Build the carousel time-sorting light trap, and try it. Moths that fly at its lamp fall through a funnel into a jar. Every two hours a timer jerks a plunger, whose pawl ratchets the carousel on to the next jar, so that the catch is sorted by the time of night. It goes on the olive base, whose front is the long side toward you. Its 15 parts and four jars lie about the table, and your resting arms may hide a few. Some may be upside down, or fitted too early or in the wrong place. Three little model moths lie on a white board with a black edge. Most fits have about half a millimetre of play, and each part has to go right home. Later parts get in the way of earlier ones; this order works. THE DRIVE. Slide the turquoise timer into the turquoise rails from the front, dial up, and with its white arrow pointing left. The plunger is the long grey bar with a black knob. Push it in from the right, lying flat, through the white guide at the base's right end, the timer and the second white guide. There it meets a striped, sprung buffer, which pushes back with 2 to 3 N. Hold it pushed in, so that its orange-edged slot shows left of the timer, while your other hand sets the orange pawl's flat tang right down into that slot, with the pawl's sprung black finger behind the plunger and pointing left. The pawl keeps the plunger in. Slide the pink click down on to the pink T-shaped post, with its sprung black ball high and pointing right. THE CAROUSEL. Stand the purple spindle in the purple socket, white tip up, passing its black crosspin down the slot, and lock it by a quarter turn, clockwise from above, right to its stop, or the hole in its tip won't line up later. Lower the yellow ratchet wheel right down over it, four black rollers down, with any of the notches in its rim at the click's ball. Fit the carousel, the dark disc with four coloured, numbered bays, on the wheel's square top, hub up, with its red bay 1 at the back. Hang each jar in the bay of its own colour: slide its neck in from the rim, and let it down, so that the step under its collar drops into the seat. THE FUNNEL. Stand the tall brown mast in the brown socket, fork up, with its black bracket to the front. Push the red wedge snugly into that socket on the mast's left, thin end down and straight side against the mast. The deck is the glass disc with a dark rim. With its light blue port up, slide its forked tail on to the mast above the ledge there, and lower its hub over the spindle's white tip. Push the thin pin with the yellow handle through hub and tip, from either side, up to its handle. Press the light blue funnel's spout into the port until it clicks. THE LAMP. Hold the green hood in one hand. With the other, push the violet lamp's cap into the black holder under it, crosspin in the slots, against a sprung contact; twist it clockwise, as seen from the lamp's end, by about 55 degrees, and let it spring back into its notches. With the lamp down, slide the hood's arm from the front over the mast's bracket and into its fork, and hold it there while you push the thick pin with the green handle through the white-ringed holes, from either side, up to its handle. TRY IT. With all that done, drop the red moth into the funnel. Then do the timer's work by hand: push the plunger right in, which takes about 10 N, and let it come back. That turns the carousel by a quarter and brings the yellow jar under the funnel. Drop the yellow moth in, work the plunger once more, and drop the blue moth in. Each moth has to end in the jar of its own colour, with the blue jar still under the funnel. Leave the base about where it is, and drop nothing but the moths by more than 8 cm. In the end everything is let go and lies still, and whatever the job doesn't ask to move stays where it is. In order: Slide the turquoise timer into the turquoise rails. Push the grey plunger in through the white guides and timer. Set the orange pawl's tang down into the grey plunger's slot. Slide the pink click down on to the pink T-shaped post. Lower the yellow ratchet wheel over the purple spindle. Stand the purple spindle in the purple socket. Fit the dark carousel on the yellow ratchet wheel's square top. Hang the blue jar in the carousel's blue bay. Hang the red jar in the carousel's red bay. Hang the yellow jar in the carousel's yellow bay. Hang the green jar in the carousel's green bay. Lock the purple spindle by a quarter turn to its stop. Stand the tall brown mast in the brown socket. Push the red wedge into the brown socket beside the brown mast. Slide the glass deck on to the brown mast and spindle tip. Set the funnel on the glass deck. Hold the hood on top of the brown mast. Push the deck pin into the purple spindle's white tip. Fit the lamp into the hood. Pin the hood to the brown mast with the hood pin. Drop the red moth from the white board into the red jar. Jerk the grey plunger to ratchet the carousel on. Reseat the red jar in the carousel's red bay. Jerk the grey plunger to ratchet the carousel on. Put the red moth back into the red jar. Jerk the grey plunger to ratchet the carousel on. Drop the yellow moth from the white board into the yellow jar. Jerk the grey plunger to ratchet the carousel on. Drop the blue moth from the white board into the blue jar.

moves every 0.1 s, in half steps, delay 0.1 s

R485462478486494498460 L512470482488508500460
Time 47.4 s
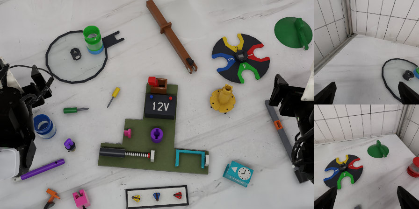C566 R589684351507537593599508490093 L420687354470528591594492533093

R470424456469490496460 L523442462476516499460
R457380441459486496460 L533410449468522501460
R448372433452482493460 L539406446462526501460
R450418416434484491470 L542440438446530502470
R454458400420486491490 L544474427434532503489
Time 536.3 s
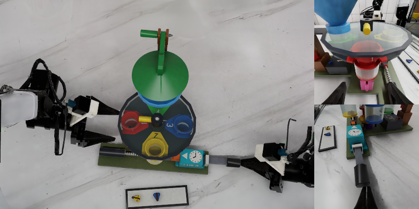C566 R558709303413542525528501596000 L481696322598519491491499400061

R508496499
R502498498
R497498496
hold
hold
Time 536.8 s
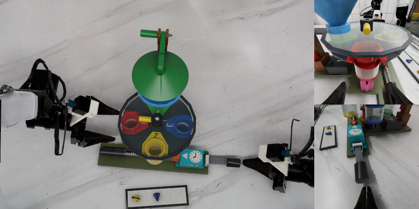C566 R559709303412542525527500596000 L481696322598519491491499400061

hold
R500468502500498502540
R501438504500498502540
R503420506500498502540
R479420511501494504516
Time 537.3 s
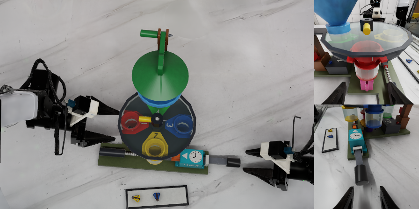C566 R560703305412541525526498596047 L481696322598519491491499400061

R453432511495492507508
R449452509493492509500
R443464522495492509500
R439476541499494510500
R426482551503490510500 L512502500
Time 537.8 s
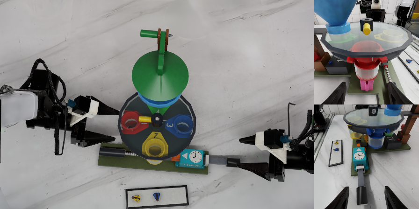C566 R551695306409539516518502598054 L481696322598519491491500400061

R424482559508492511500 L522504499
R424486561508494511500 L532506496
R427488559506494511500 L535504491
R446488548505496509500 L527500494
R454484545509498509500 L524496499
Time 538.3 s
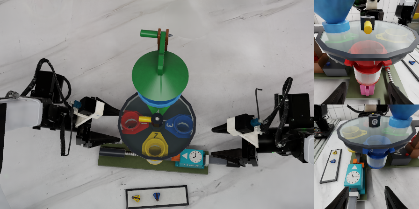C566 R537695313407535507509506599054 L484697322598519491491498400061

R456478543513500508500 L522496499
R455476539515498508500 L522498495
R460478534513500506500 L521498493
R466480531513502504500 L519498493
R470482529512504502500 L519498493
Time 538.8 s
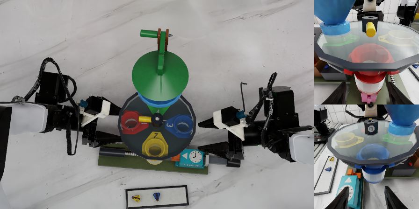C566 R530694316405532505507507600054 L487698323598519492492498400061

R477484525514504500500 L515496492
R481486525514506500500 L515496492
R481488523512506500500 L515496492
R477490521512504500500 L517496492
R476492519512504498500 L517496492504500499500
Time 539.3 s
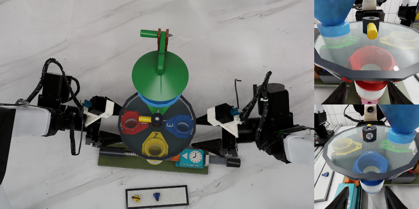C566 R526693317405531505507505600054 L489698323598519492492498400061

R482494519512504498500 L513496492
R489492520512506498500 L511496492
R493490521512506500500 L509494495
R493490519512504500500 L507496493
R492490517512504500500 L507498491
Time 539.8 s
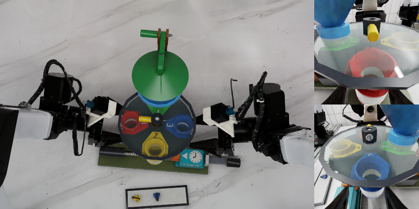C566 R525693317405531505507506600054 L490697323598519493493499400061

R492492517512504500500 L507498489
R494492515510504501500 L505498491
R496492513508502501500 L503496495
R497496506
R498498502
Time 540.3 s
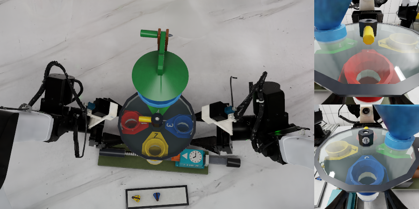C566 R524693319405531508509501600054 L491697322598519492492500400061

hold
hold
hold
hold
L500502500500500500460
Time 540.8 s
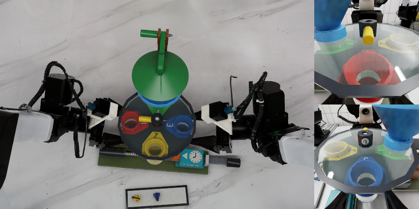C566 R524692319405531508509500600054 L491697322598519492492500400061

L500502500500500500460
L500502500500500500460
L500502500498500500460
L500502500498500500460
R500498500
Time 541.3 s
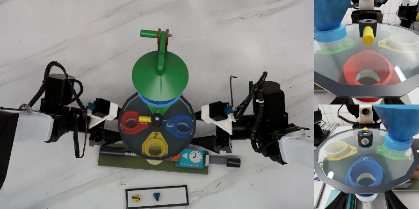C566 R524692319405531508509501600054 L491697322598519492492500400045

hold
R500496498
R500494500
R500492500
R500490500
R500488500
R500486500
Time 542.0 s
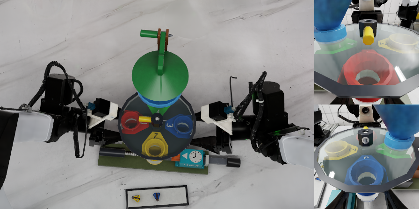C566 R524693319405532507509502600054 L491697322598519492492500400045

R500486502
R500486502
R498484502
R500484502
R500486502
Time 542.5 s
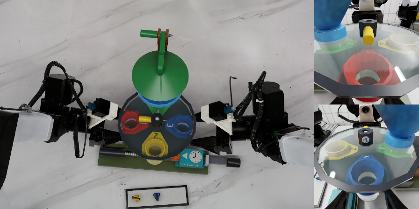C566 R524693319405532507509503600054 L491697322598519492492500400045

R500490502
R500496500
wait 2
L500498500
R500496500 L500496500
R500496500 L500494500
R500496500 L500492502
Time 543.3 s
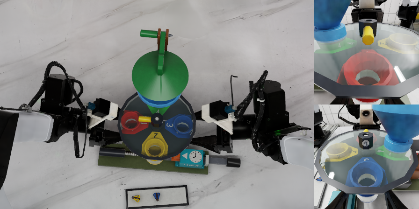C566 R524691319405531508509501600054 L491697322598519492492499400045

L500490502
L500488502
L500488502
L500488502
L496488503
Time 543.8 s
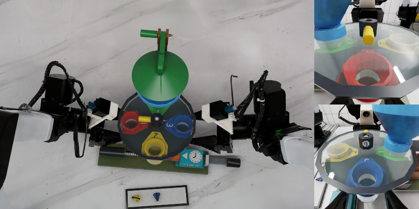C566 R524691319405531508509501600054 L491697322598519492492498400045

L494488503
L492488503
L490488501506502499490
L486488502506502499490
L482488503506500499490
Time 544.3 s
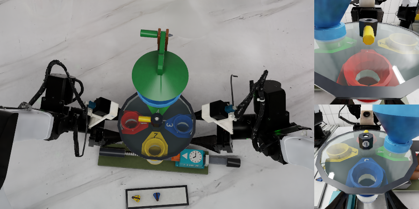C566 R524691319405531508509501600054 L491697322597520491491497400045

L478488501506500497490
L476488501506500497490
L476488503506500497490
L476488501506500497490
L478490499
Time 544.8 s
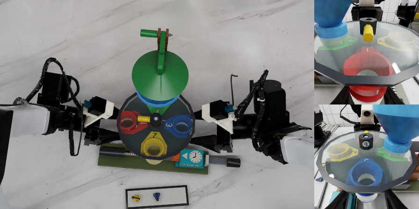C566 R524691319405531508508501600054 L487697322597521491491498400045

L478490499
L476490499
L476490499
L478492499
L479496497
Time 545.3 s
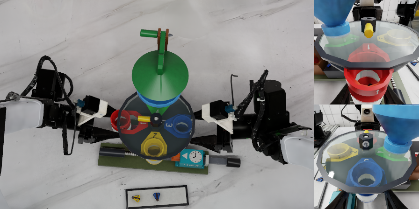C566 R524691319405531508508501600054 L484696323597522492492500400045

L479496495499500494490
L479494495499500494490
L479492497499500494490
L478490499501500492490
L479492497499500492490
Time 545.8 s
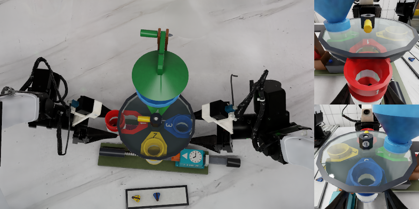C566 R524691319405531508508501600054 L481697323597523492491501400045

L479492495499500492490
L479490495497500492490
L481490495499500492490
L485490494497500492490
L491490493497500492490
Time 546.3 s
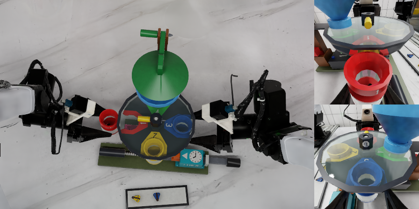C566 R524691319405531508508501600054 L477697324597522491491502400045

L495490495497498492490
L495488497497498494490
L495488497497498494490
L495490497497498494490
L496490499497498494490
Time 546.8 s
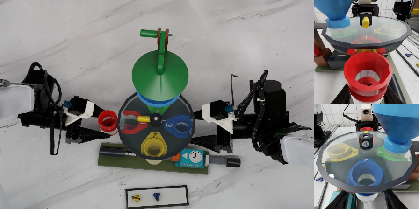C566 R524691319405531508508501600054 L477697323597522491490501401045

L498490500497498494490
L500492500
L500496500
hold
hold
